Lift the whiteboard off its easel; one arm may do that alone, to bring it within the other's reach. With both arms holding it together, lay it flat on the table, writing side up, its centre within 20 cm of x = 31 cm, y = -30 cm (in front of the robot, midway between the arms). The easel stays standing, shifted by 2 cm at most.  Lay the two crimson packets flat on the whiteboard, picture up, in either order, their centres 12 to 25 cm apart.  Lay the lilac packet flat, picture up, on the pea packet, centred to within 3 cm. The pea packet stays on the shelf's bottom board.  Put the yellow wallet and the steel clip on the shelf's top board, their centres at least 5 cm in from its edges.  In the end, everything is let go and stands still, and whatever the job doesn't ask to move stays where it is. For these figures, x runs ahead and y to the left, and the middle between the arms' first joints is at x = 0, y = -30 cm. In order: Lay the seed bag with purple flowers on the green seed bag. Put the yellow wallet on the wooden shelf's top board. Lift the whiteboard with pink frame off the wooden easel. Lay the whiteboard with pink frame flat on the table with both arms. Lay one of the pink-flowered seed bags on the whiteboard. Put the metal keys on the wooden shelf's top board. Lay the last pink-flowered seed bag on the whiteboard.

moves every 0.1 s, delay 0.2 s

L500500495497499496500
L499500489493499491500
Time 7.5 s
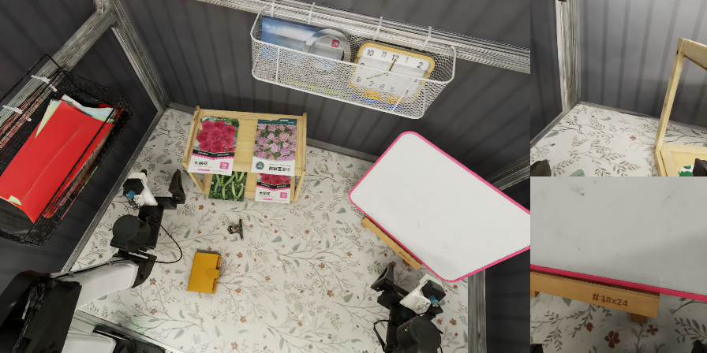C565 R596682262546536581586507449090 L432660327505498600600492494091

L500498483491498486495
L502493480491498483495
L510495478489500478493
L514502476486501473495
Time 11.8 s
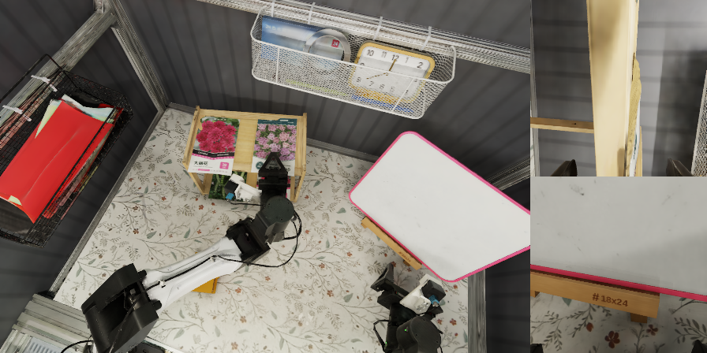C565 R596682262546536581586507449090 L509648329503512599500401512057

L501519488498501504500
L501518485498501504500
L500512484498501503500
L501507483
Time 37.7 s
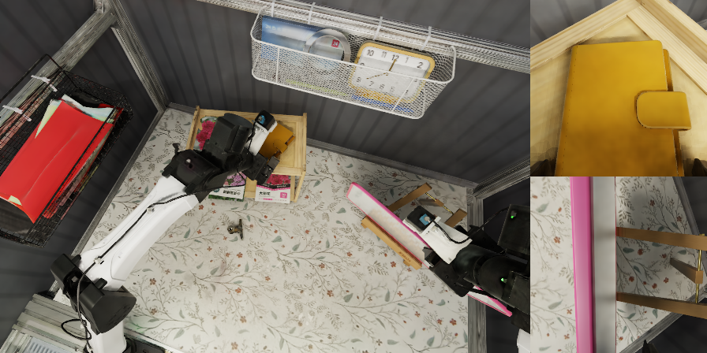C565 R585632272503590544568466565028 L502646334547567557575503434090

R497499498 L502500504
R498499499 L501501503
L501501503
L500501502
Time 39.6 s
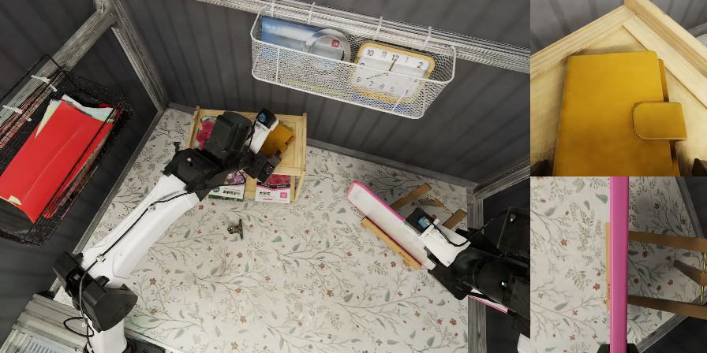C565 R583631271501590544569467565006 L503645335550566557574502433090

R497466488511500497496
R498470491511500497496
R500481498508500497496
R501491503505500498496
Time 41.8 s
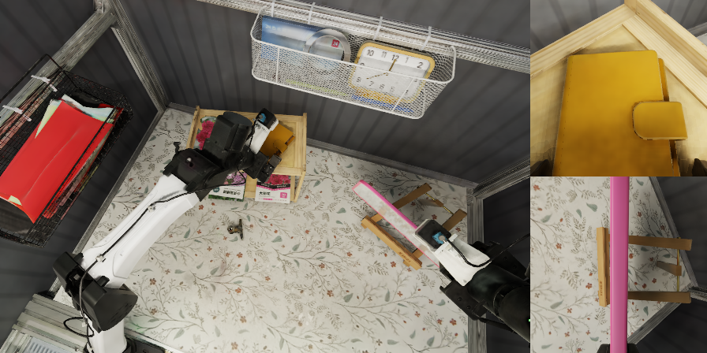C565 R582620266504585553571460558006 L503646335549566556574502433090

R474496475496525529496 L486459479499500498500
R470494473497523530496 L480451470500500496500
R468494472497521532496 L480462453492498488495
R467497472497519534496 L485470442485497480495
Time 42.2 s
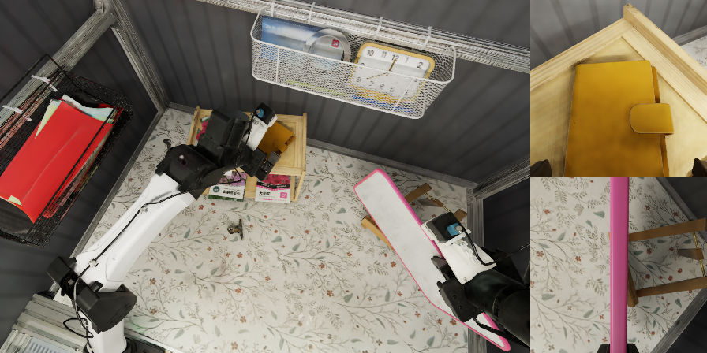C565 R578620263498586551589479540006 L500637332550566557574502433090

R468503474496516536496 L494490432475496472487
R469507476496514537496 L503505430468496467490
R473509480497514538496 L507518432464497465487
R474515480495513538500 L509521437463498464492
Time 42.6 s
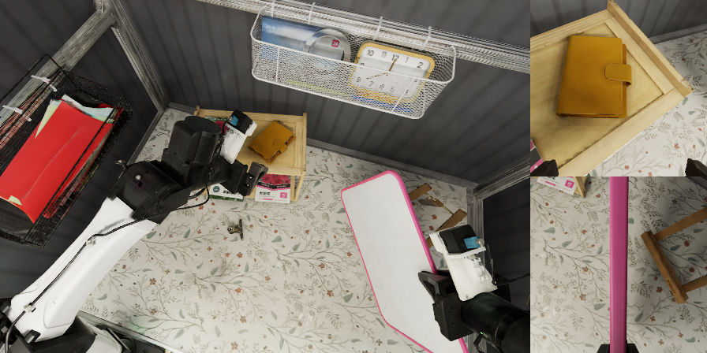C565 R570620256482583553597506524001 L494631313560565547575476438076

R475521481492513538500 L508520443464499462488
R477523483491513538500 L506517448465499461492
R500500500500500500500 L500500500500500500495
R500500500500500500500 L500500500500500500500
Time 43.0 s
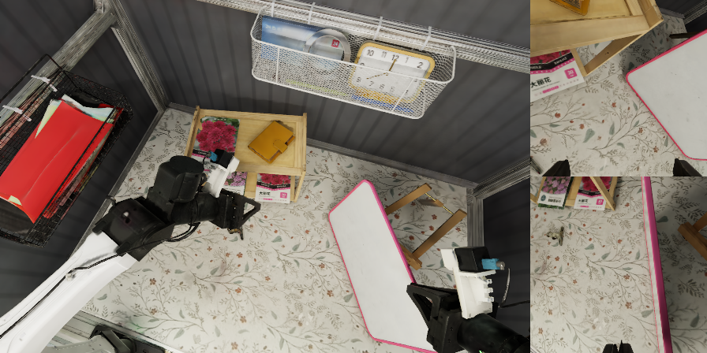C565 R565626252464575556592537511000 L492644293576560525564435460062

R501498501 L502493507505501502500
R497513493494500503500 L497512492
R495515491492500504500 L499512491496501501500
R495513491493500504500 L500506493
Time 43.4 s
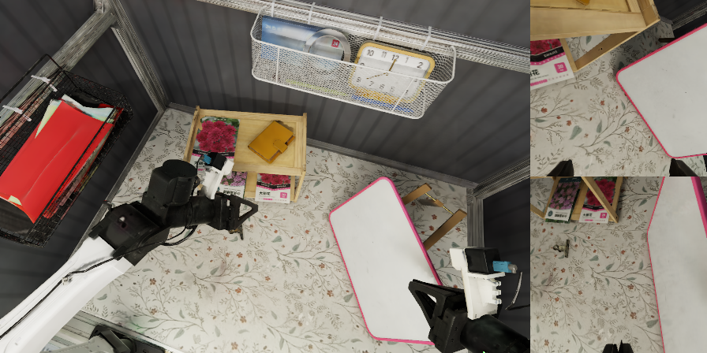C565 R566622254466572560594533512000 L492643295576559527565436459061

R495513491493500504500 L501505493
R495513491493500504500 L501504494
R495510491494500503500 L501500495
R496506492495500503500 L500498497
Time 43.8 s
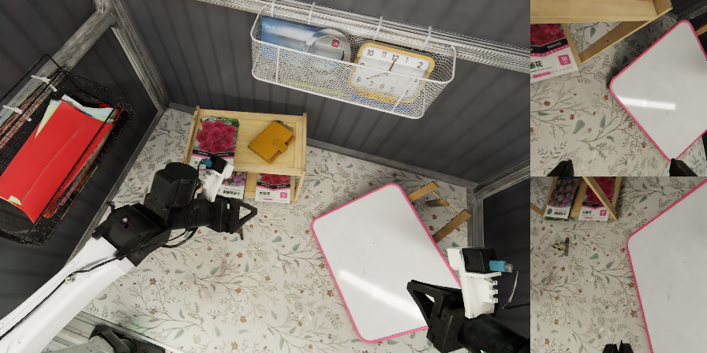C565 R566624253466573559593534512000 L492645295575560526566436460061

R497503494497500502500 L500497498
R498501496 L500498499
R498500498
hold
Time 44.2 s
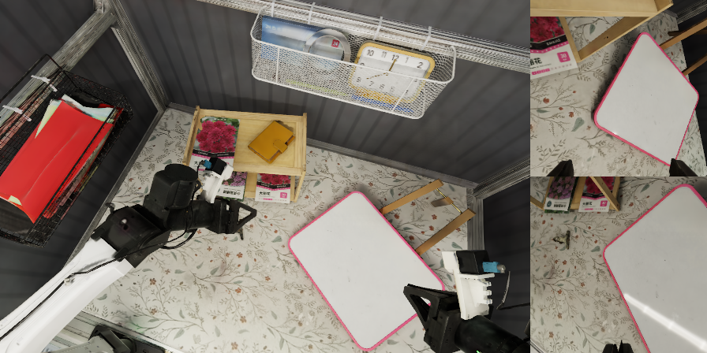C565 R566626252464575556593536510000 L491644294576560526565435461061

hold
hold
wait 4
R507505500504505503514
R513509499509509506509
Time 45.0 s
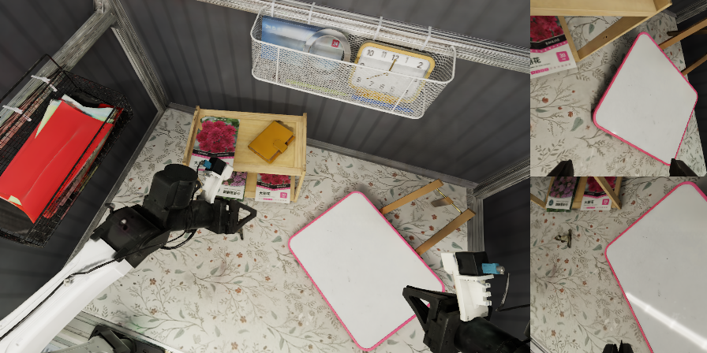C565 R565626251464575556592537511000 L491644294576560526565435461061

R526525493512517511522
R536534492514522513514
R543545491515526516526
R546549493515527516518
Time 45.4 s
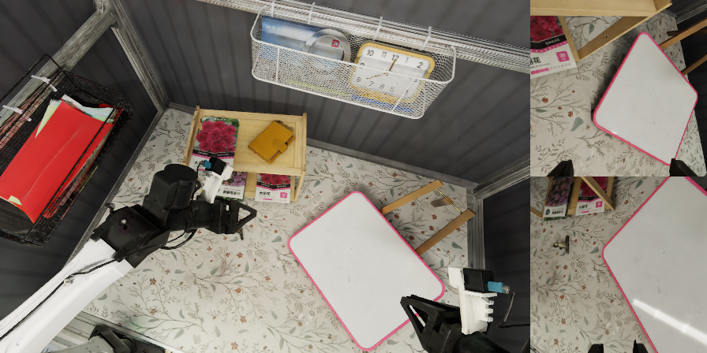C565 R571636245466569564588547497024 L491644294576560526565435461061

R548551493516528516526
R549550492516527515517
R551549490517528513511
R552547487516528511500
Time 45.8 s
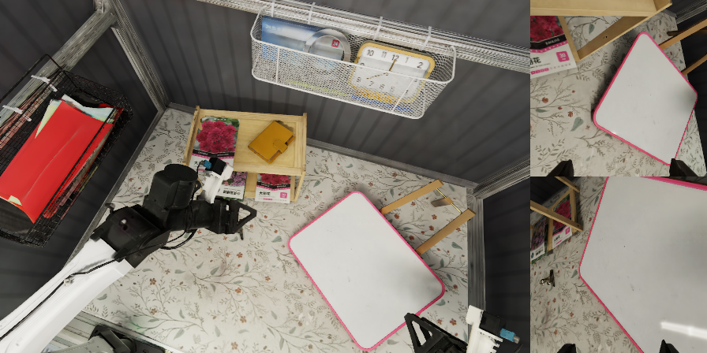C565 R582656238475559577574563475054 L491644294576560526565435461061

R542543491514522507500
R535539496512517503500
R521532504508509499500
R513527508506504497500
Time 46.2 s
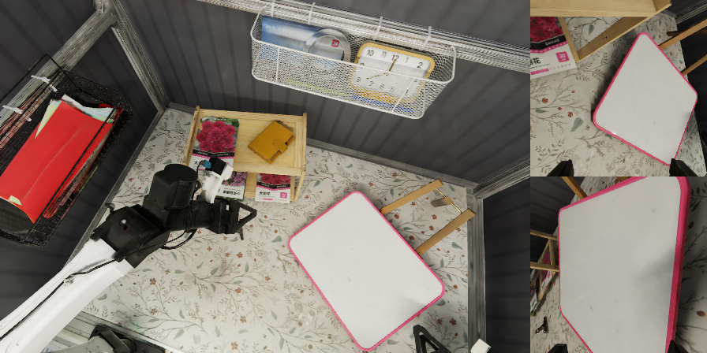C565 R594680230493548588548578461060 L491644294576560526565435461061

R509518508504502496500
R505516507502501497500
R503508506502500496500
R504503505501500496500
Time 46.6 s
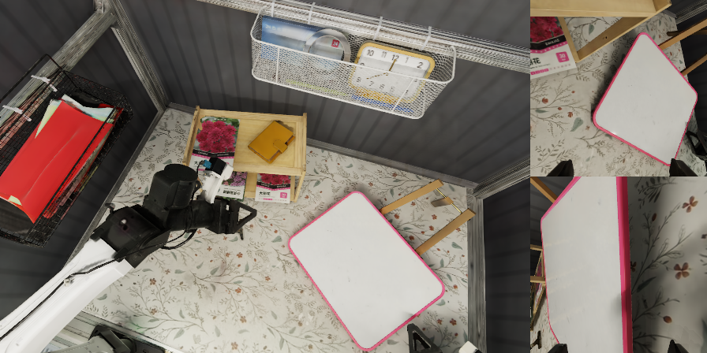C565 R595689230495546589544581461060 L491644294576560526565435461061

R506500503501500496500
R505501502
R504502502
R504502502
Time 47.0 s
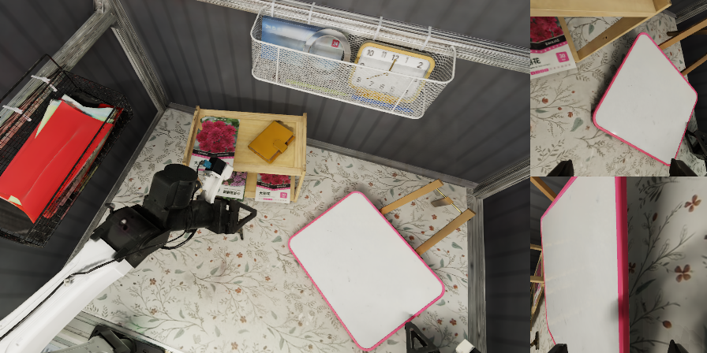C565 R595689231495544589546581462060 L491644294576560526565435461061

R504502501
R503501501
R503500501
R502500501
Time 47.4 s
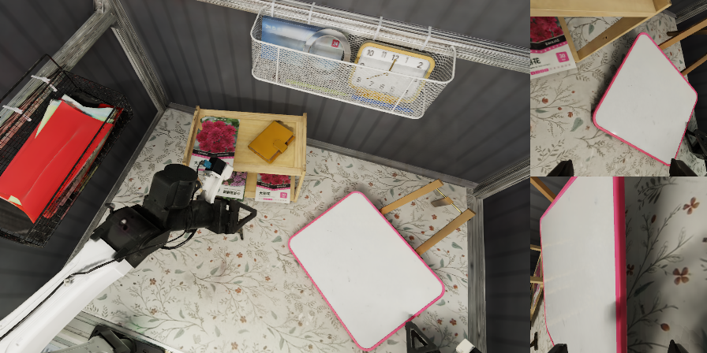C565 R595690231495544590546580462060 L491644294576560526565435461061

R502500501
R502499501
hold
hold
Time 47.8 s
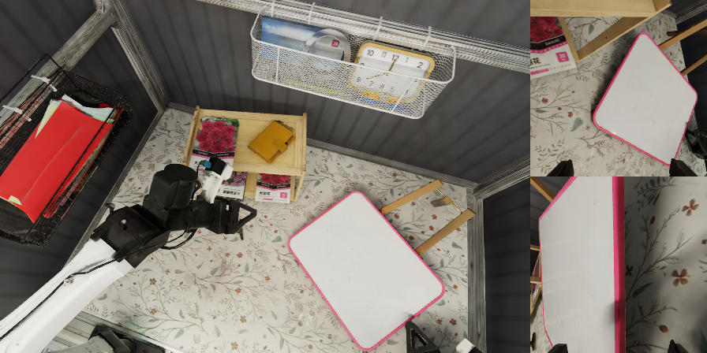C565 R595690231496545589547580462060 L491644294576560526565435461061

hold
hold
hold
hold
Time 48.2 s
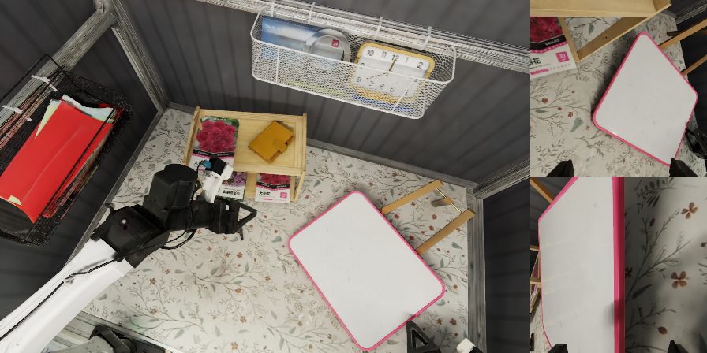C565 R596690232496545589548579462060 L491644294576560526565435461061

hold
R502500510500501500500
R504500521501502499500
R503500528
R504498530501504500500
R503495528501504500500
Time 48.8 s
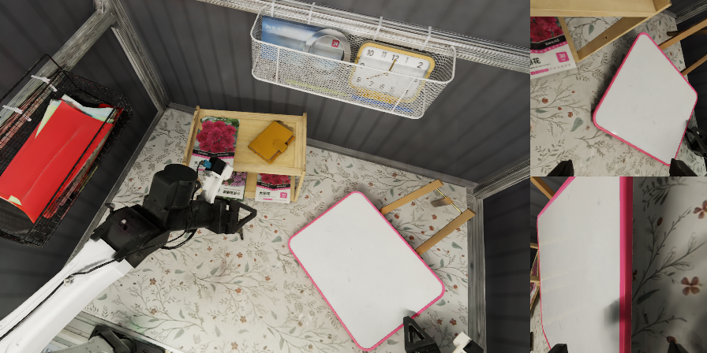C565 R594691236494546589548579463060 L491644294576560526565435461061

R501494527501504501500
R499489517502503503500
R497484508503502505500
R499476501505501507489
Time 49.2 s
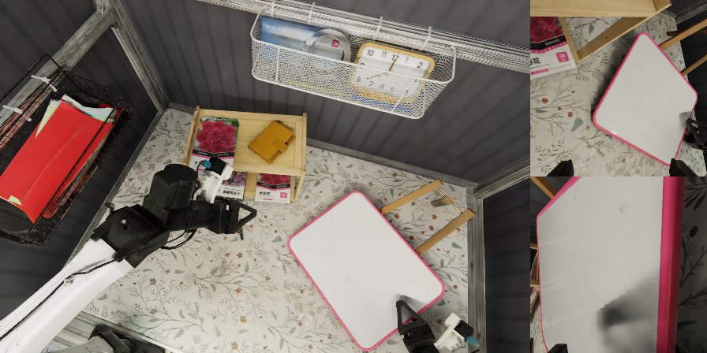C565 R592691245492546588548579463060 L491644294576560526565435461061

R498469498508499509489
R497463498511498511483
R496461498513497513489
R495460499514497514481
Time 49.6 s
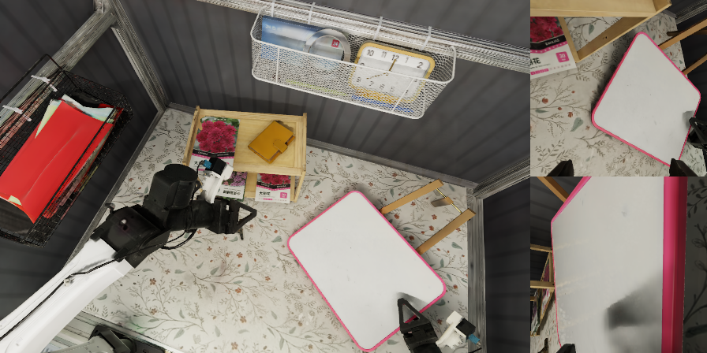C565 R592685244490542590543584466045 L491644294576560526565435461061

R494459500514496515486
R495460501514497513482
R495462501513497511489
R497472501511498507479
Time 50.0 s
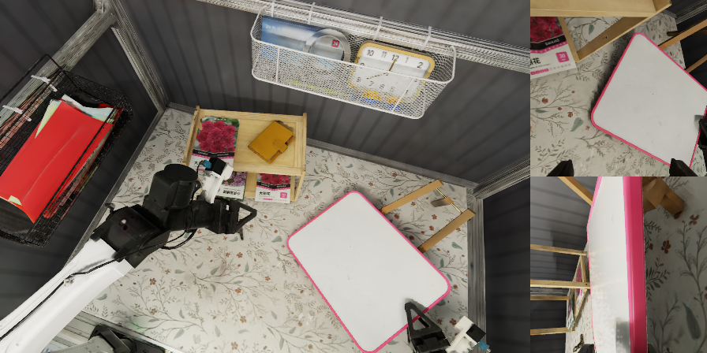C565 R591678244485532594532591474024 L491644294576560526565435461061

R498482499508498504484
R498489498505499503495
R498495496502501504500
R493485493501500504500
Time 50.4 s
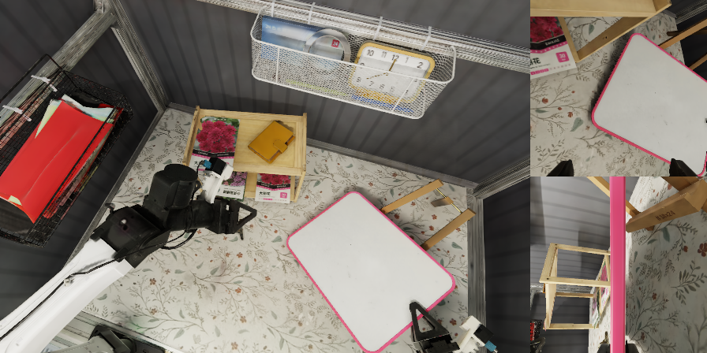C565 R590671245482523596527595483006 L491644294576560526565435461061

R489475489501500504496
R488469489502500502496
R491467492503499501496
R496478496502499502496
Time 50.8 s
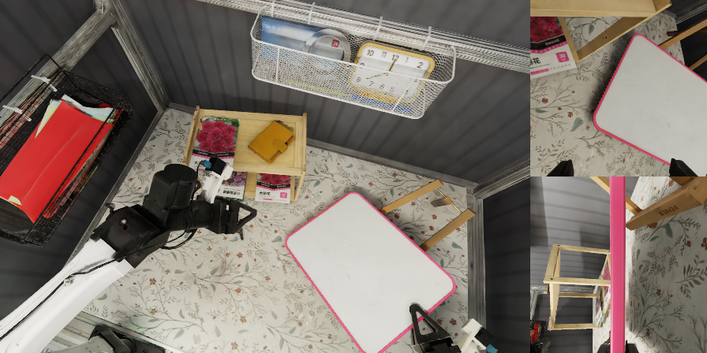C565 R588666243482523596527595483006 L491644294576560526565435461061

R499485498502499502496
R500488499503499502496
R500488499503499501496
R500487500504499500496
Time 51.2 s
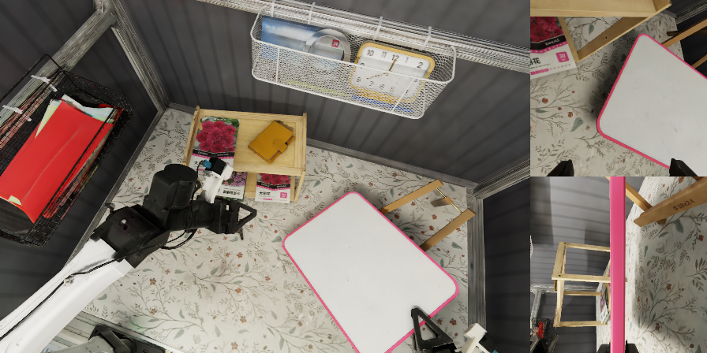C565 R587664242482524595525595481006 L491644294576560526565435461061

R501486500504499499496
R500486500504499499496
R500487500504499498496
R499491501504498499496
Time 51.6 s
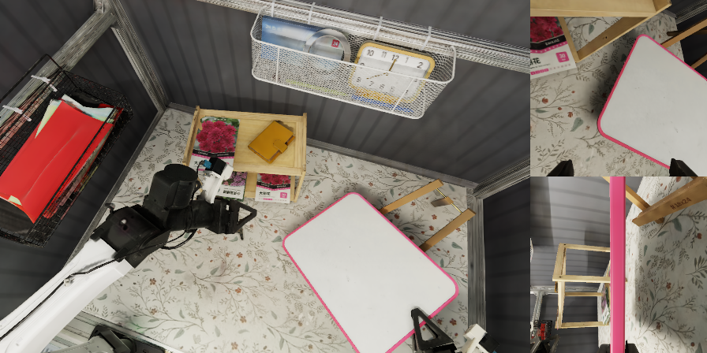C565 R587663242483523596524595481006 L491644294576560526565435461061

R499495501502498499496
R499498501
hold
R501502500
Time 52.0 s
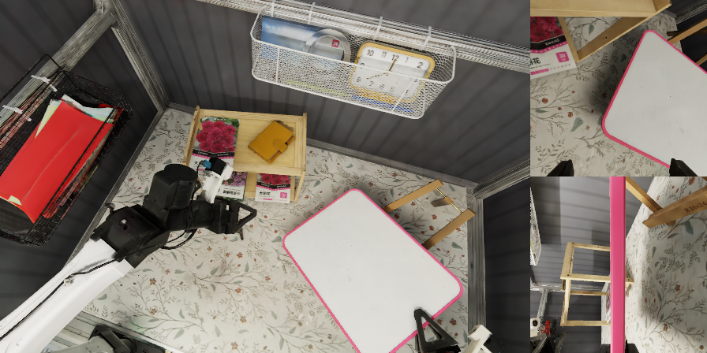C565 R587660242481520596525596485006 L491644294576560526565435461061

R501503500
R500502500
R501502500
R500502500
R500502500
R500502500
R500502500
R500502500
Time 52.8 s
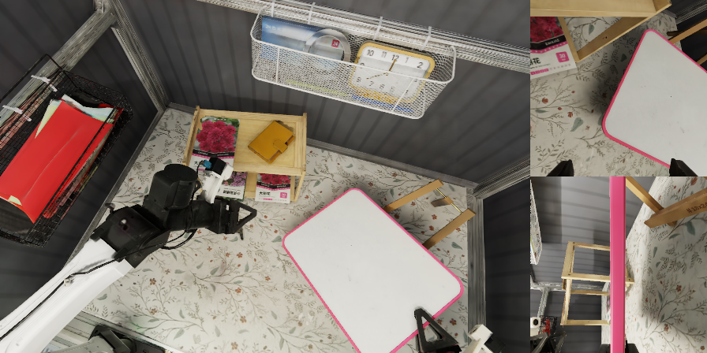C565 R587660242481520596525596485006 L491644294576560526565435461061

hold
hold
hold
R493503498497497505496 L499497494497501490489
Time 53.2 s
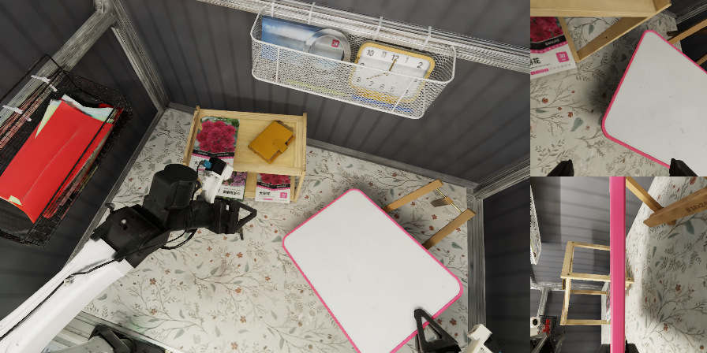C565 R587661242481520596525596485006 L491644294576560526565435461061

R485504497495494509496 L498495488494501479489
R479503496493491512496 L489503478486503469494
R474501495493489513496 L481501476481504462500
R470499495493487514496 L477504477479504461500
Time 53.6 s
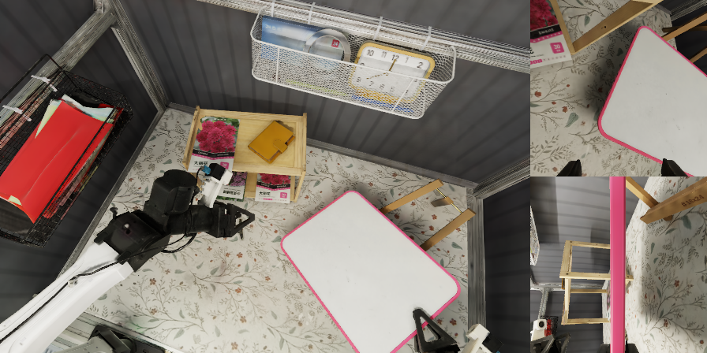C565 R586662242479523595520596481006 L490650290582554521558425467050

R468499494494486515496 L477507477477504461500
R467499494494486515496 L483506477478506466500
R467499493494486516496 L486502478479507470500
R467498493493486516496 L494495483482508475500
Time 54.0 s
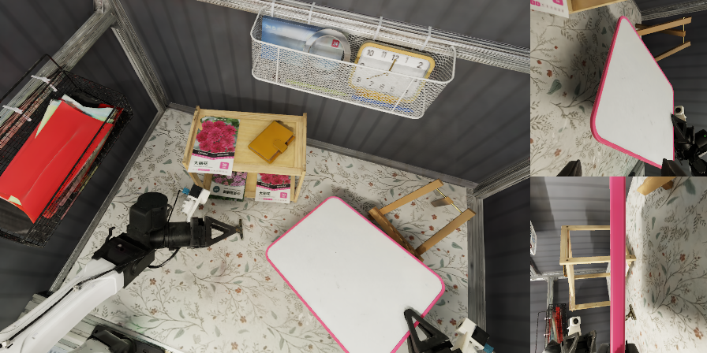C565 R580661242468526591513596477006 L480661284593533513534407491050

R468498493493485517496 L497497485483509480500
R468497493494486517496 L504497484481508485500
R468497493494486518496 L508498482479506488500
R471497493495487516496 L511499481481504492500
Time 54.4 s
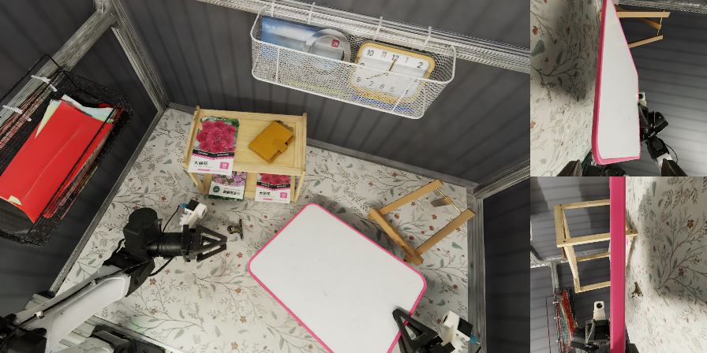C565 R574661242456528585505596471006 L478666279599515504514402513050

R476495494496489514496 L514500480483502495500
R482495494499492511496 L511497486489501497500
R485495494500494509496 L506496495494499498500
R487495494501495508496 L502497501497498499500
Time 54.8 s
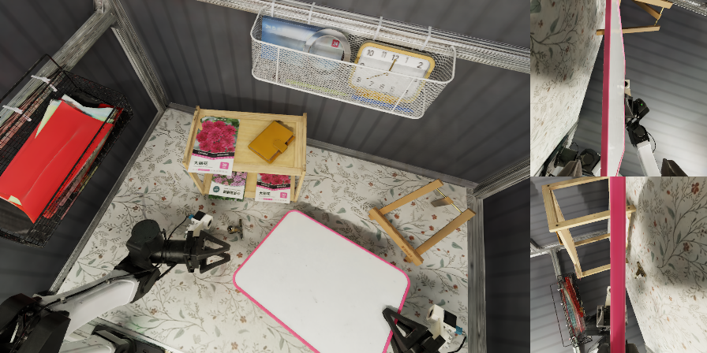C565 R568662242447528580499594466006 L481667272600508498508406532050

R487495494501495508496 L501498502
R487495494501495508496
R487495494500495508496
R489496494500495507496
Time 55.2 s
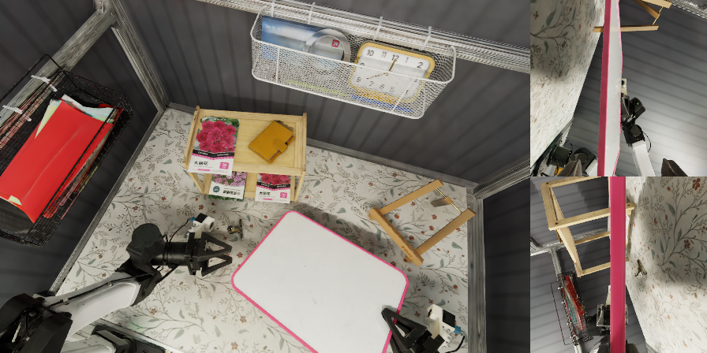C565 R568662242446528579499594466006 L481667272600508500507406534050

R492497495500497506496
R495498497501498503496
R498499499
hold
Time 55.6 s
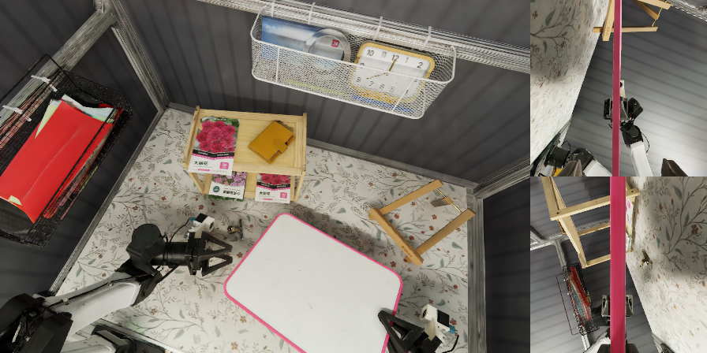C565 R565660240441524577495594466006 L481666272600507500507406535050

hold
hold
hold
hold
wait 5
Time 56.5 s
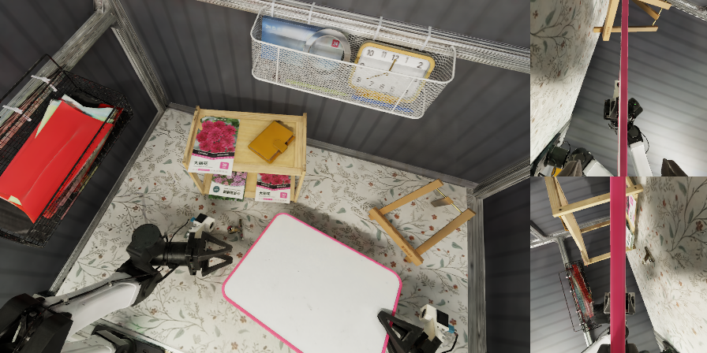C565 R565660240441523577494594467006 L481667272600507500507407535050

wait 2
L512500499501501500493
L524501498501501500493
L532500498501501499486
L532494502503499498489
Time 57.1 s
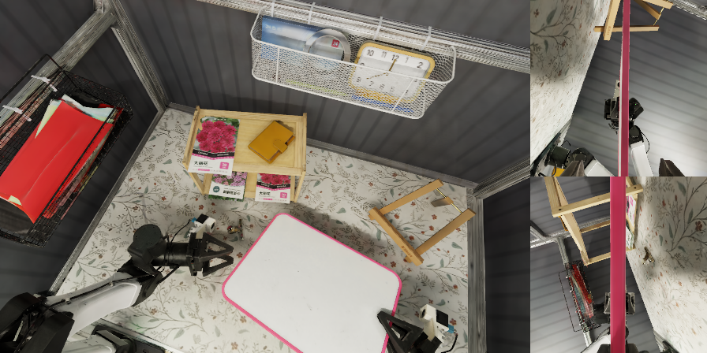C565 R565660240441523577494594467006 L484668270600509498509407536044

L526488505504497498483
L521487502504497498488
L512489505502496498472
L506491506501497498477
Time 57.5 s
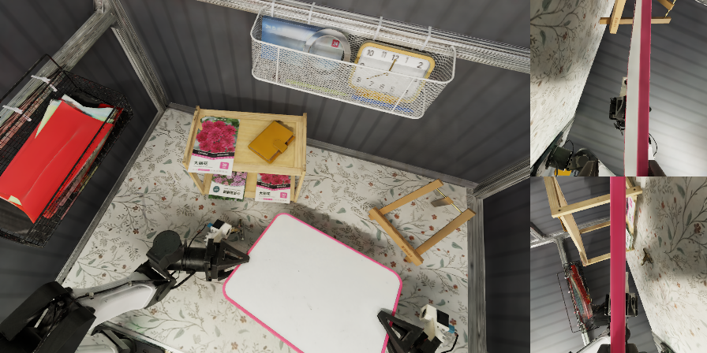C565 R565661240441524577495594467006 L493669268600509496510407534023

R499498500 L503493504500499499492
R499497500 L503495503501500499495
R499497500 L503495502501500499495
R499497500 L503495503501500499495
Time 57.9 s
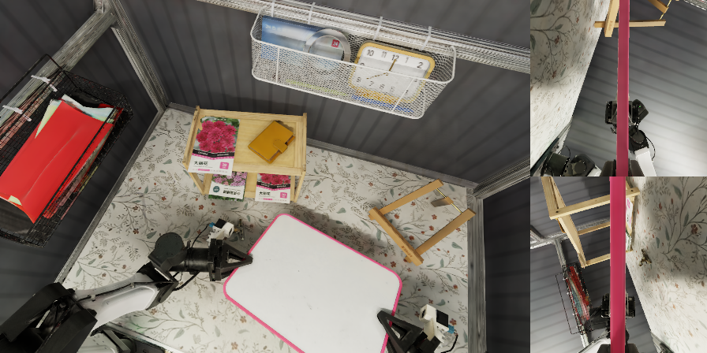C565 R565661240442525577495594466006 L494668268600508498508406534006

R496509501500498503496 L498505500501498500495
R492520502500496503496 L493514497500497502495
R488533502499495504496 L487525493499496503495
R485540503499494505496 L483532491499495504495
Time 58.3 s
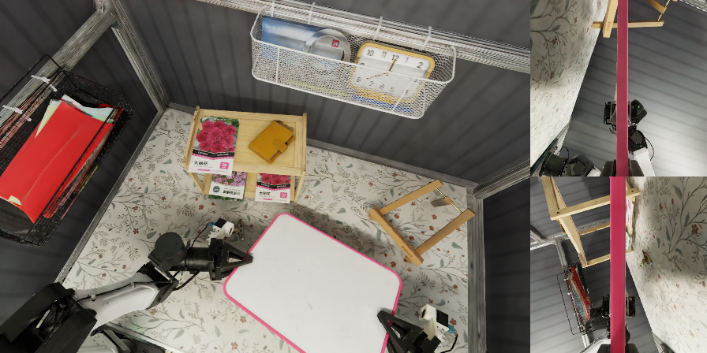C565 R565663241441524577494594467006 L494668269600508500508406534006

R485538503500494504496 L483531492500495503495
R487534505501494503496 L485528493501495503495
R490525504502495502496 L490521495503497501495
R493520503503496501496 L493517497504498500495
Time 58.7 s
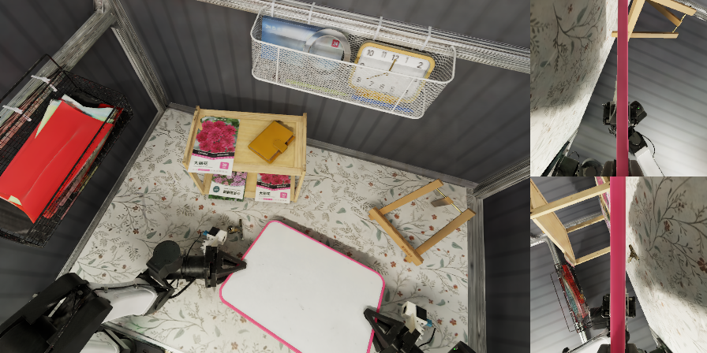C565 R561677241437524574491592462006 L488679266599514504511408538006

R494515502503497500496 L496514499504499499495
R495513501503498500496 L497513499504499499495
R495511499502498501514 L497510498502499500514
R494509498500498501510 L497509497500499501509
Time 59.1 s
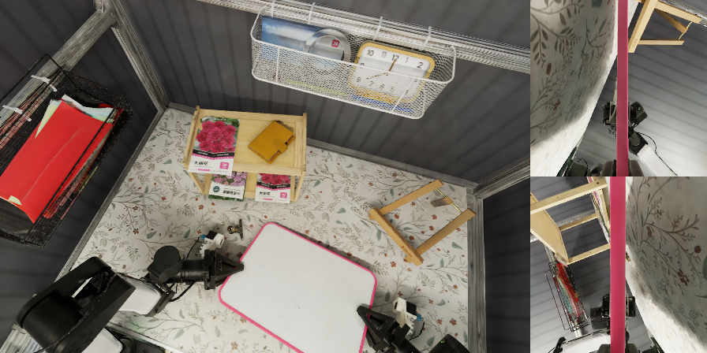C565 R561682243435522573492593465006 L487684266599513506510407536006

R495508499497497497515 L497506498501501505514
R500510502496499489507 L498502499505502509506
R503512505496499483514 L499500501508503513513
R505513507496499478510 L501497504510504514509
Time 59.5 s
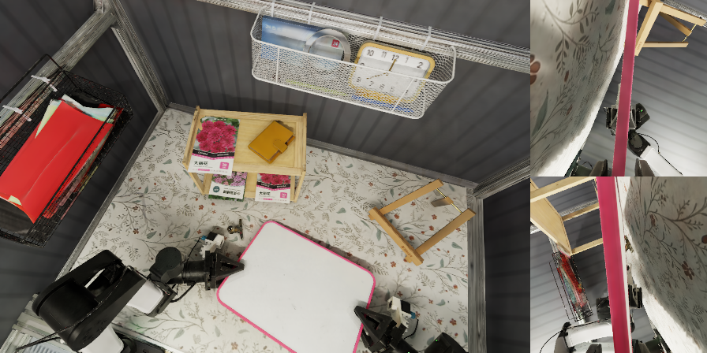C565 R558682242431518570489593464022 L487688265598518506514408537021

R505518506494499473519 L502506502510505519518
R506523505492499470514 L500517499508505523514
R506529504491499467515 L499522495509506526516
R507532503491499466509 L498523495510506527510
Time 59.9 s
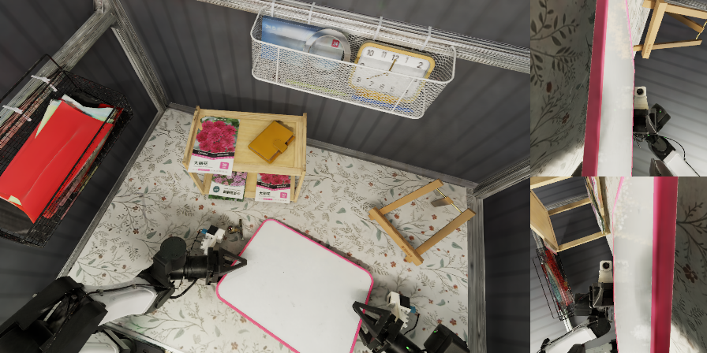C565 R556681244430529566504593463045 L489684268595529505527407523043

R511534500492498466507 L497524495510506527508
R516533499492498466500 L495524496511506527500
R528526495494500472500 L483517502509505520500
R537519491496501477500 L472510509507503514500
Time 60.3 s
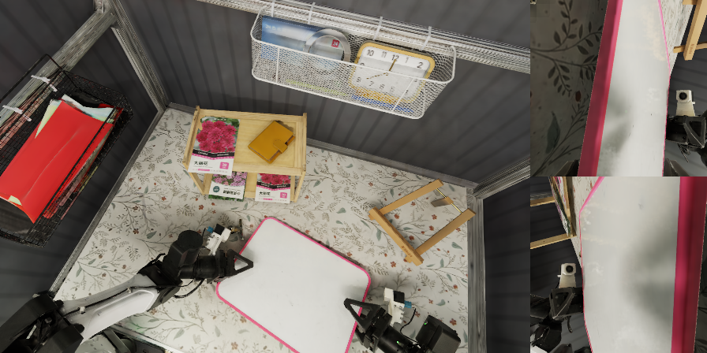C565 R554687243435547560525587458055 L491690266586552503551415512054

R540514488497501483500 L467503512505502508500
R539513486497501485500 L467497514503501504500
R526515488495499488500 L480494508503502501500
R515516489495498490500 L490492502502503499500
